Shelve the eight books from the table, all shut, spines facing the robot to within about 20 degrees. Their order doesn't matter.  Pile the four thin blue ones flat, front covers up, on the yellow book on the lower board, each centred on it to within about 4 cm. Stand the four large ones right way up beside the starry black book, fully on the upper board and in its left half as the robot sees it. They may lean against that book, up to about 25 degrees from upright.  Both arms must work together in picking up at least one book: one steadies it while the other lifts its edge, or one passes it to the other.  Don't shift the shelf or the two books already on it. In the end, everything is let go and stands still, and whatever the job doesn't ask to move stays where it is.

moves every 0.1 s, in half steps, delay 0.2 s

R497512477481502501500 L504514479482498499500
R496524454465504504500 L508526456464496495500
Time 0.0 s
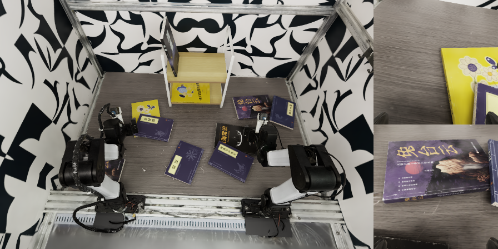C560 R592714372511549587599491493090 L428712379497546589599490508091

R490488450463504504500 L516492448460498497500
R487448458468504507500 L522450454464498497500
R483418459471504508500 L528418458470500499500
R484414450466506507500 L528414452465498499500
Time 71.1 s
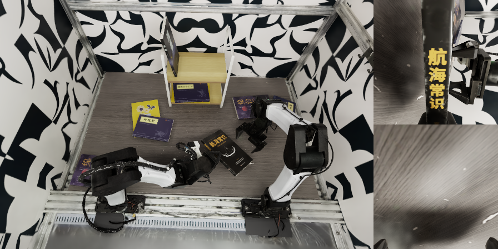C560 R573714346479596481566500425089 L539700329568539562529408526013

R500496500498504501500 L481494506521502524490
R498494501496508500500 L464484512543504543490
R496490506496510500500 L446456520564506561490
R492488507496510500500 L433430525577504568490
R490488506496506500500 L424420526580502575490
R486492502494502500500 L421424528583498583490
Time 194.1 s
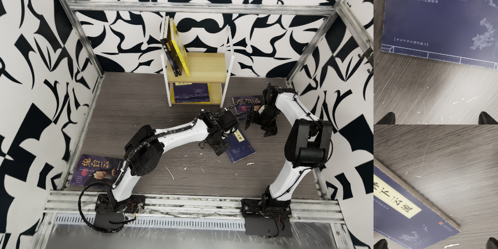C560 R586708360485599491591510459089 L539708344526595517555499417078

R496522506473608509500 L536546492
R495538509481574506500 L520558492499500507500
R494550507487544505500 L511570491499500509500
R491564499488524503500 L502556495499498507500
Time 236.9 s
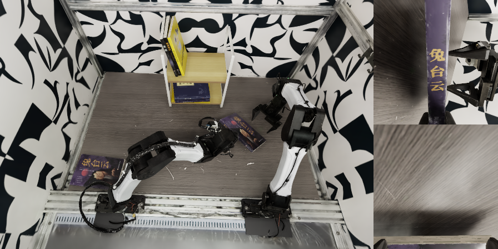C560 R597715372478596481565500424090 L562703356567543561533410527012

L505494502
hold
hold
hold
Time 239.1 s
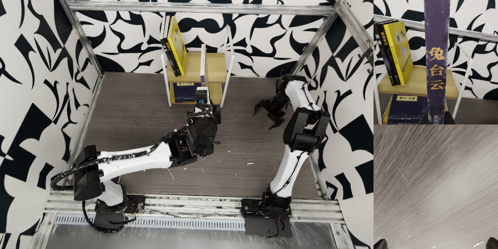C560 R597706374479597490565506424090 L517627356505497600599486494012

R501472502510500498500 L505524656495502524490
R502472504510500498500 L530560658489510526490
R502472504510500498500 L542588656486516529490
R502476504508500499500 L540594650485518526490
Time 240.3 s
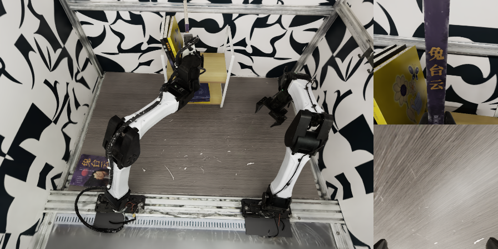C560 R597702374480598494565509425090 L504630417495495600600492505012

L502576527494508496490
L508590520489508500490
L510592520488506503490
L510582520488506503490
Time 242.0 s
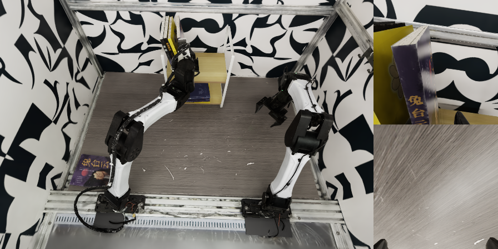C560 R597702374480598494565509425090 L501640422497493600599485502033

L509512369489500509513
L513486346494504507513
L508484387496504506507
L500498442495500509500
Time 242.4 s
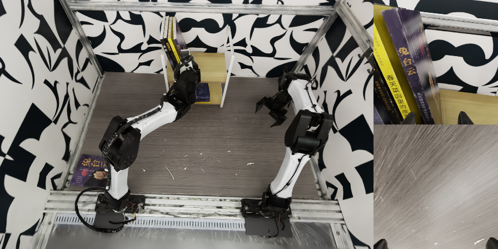C560 R597702374480598494565509425090 L504644408498497600599488501043

L493520488492496512500
L493544503487494516500
L495546504485496517500
L495546504485496517500
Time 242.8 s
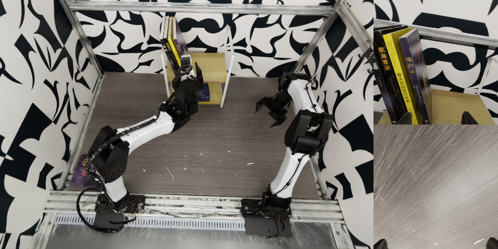C560 R597702374480598494565509425090 L505636397500493600599483499046

L497544503487498516500
L499538503488498513500
L499528503491500510500
L501514502494500507500
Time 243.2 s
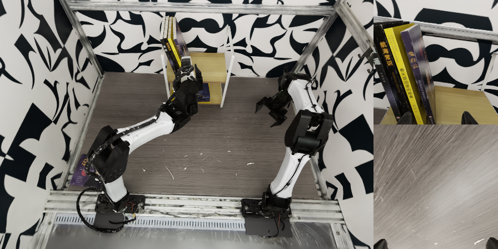C560 R597702374480598494565509425090 L505639397499495600599487500046

L501508502
L503504501
hold
hold
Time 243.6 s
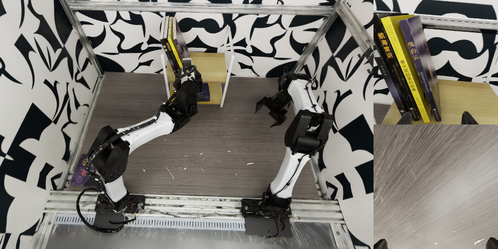C560 R597702374480598494565509425090 L504642397499499600600491501046

hold
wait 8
L501496502
L500494500
L500494500
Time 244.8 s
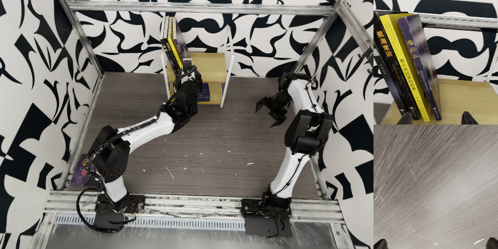C560 R597702374480598494565509425090 L505643397499499600600492501046

L482532483484506524500
L465568467466514549500
L423598438450520568505
L387598414442524575505
L370592398442526569507
L369594391441530563500
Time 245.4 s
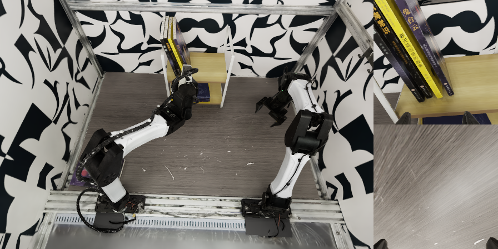C560 R597702374480598494565509425090 L499653393503515599599512495049

L374608387438530555507
L378622386433530549505
L380622380432528541507
L381618378433524532500
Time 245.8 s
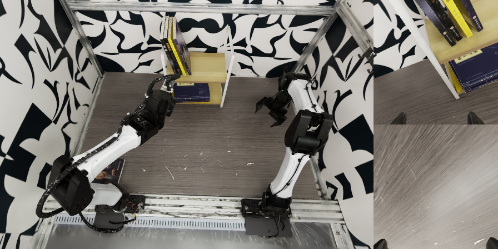C560 R597702374480598494565509425090 L477663378506541591591535478058

L383614373435518520507
L386610369434514514500
L390608368435504505505
L392604367437498500500
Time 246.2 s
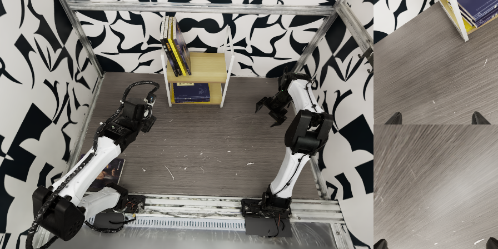C560 R597702374480598494565509425090 L456676364504566575585538462066

L394600368441488492500
L399596368443480487500
L406590374446472483500
L413586378449466480500
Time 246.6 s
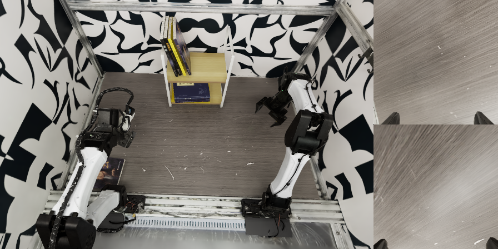C560 R597702374480598494565509425090 L434688348498583556589527463070

L417580381454458478500
L420578384457452474500
L430576397464454476500
L440574412471460475500
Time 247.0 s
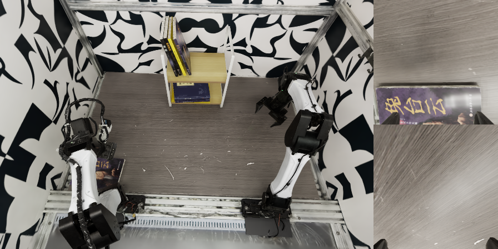C560 R597702374480598494565509425090 L414699332492593536598514486070

L474576426478476477500
L497576441484488481500
L517554463490500487500
L520530479494502490500
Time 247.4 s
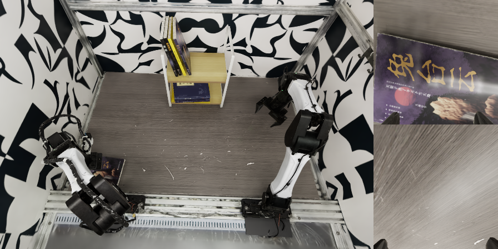C560 R597702374480598494565509425090 L402709319494598520599504510070

L518514491497504493500
L520512490497502493500
L521510487496500491500
L524512486496500491500
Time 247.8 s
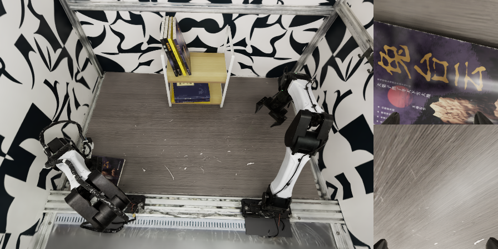C560 R597702374480598494565509425090 L401713317495598518599503510070

L523510486496500491500
L520508485496500491500
L511502491
L507500495
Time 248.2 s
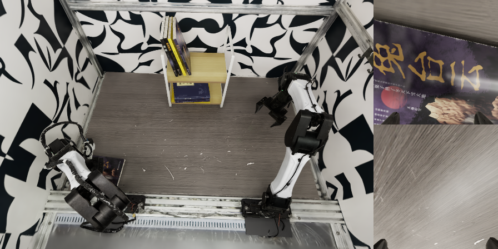C560 R597702374480598494565509425090 L403715316498598518600501509070

L503500497
hold
hold
hold
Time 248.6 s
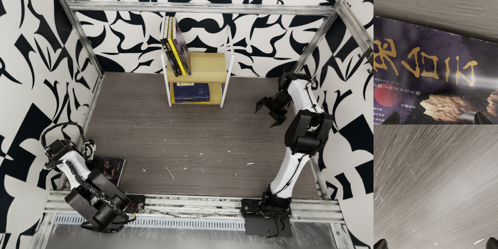C560 R597702374480598494565509425090 L404715315500599517600498509070

hold
L496518502
L493534503502500504500
L493536503
L488528507
L489518509503500503500
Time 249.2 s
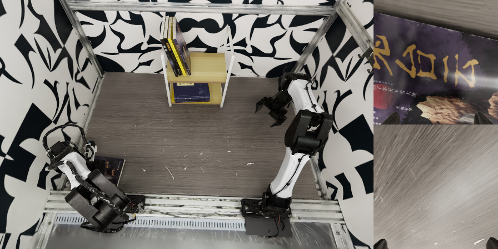C560 R597702374480598494565509425090 L405718314501599516600498509070

L494516507502500499500
L511520500499496492500
L520520496497494488500
L530516509500492489500
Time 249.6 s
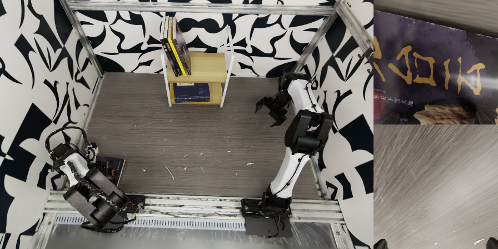C560 R597702374480598494565509425090 L405721314501599516600497509070

L539514521501492487500
L550514533500494489500
L560514542500496489500
L567512548500496489500
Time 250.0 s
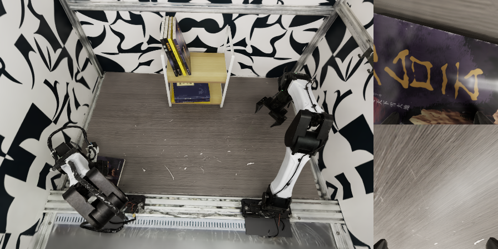C560 R597702374480598494565509425090 L407721317500599517599498512070

L566512545500492489500
L561512544499490492500
L557512544499490492500
L558512548499490492500
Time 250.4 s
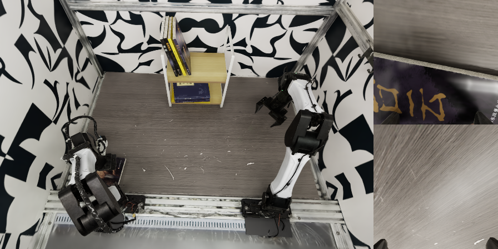C560 R597702374480598494565509425090 L414721324501598518600498508070

L561510553501492491500
L563510554501492491500
L561508555501492491500
L561508555501492491500
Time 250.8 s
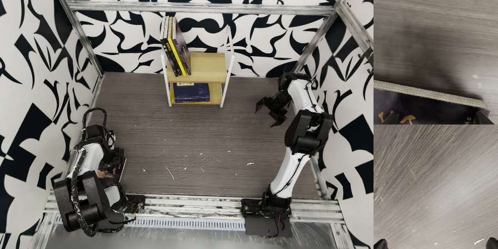C560 R597702374480598494565509425090 L421721331500598518600499508070

L562508557501492493500
L565508560503494492500
L570506566506496489500
L571506568508496488500
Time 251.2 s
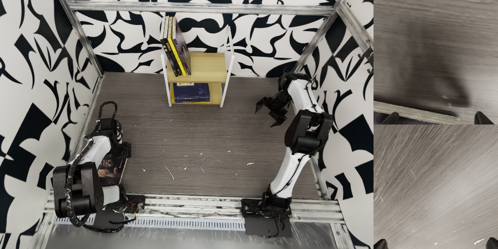C560 R597702374480598494565509425090 L429722338497599515600501509070

L573506572508496488500
L564500573508494493500
L555490581512492497500
L553488578511492500500
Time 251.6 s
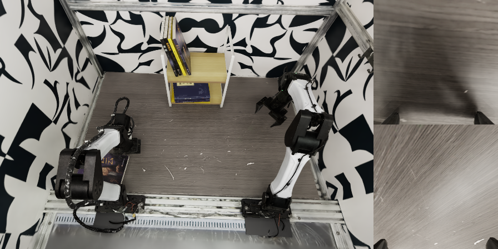C560 R597702374480598494565509425090 L438724343502599513600497507070

L553492571509494501500
L550494570507494501500
L549496568507494501500
L551496568508494503500
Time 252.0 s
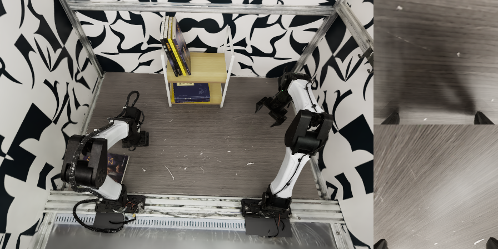C560 R597702374480598494565509425090 L447724352504599515600495507070

L553496567506494504500
L546496561506496504500
L535496555506496504500
L519496536504496505500
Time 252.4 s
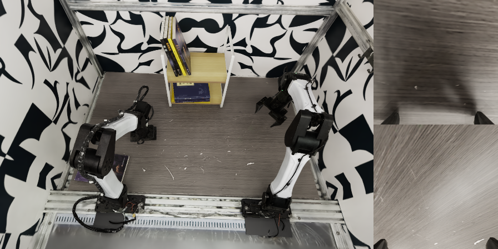C560 R597702374480598494565509425090 L457724361505599516600493506070

L509498522505496507500
L497500508499496509500
L490502497496496512500
L480484489493494516500
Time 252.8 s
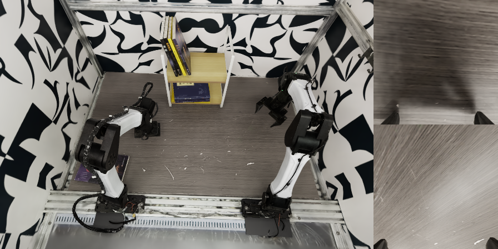C560 R597702374480598494565509425090 L459724364506598516600493507070

L472466485492494518500
L480434504502494514500
L491406525513494510500
L498418531516496507500
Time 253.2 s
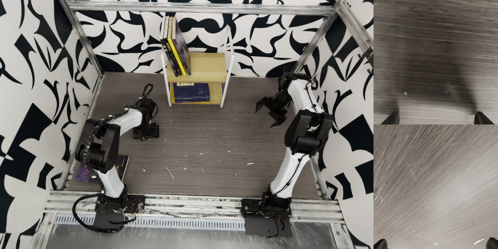C560 R597702374480598494565509425090 L457723361501599511600498508070

L496444523511496506500
L493476509505496507500
L493488505503496507500
L496486510505496507500
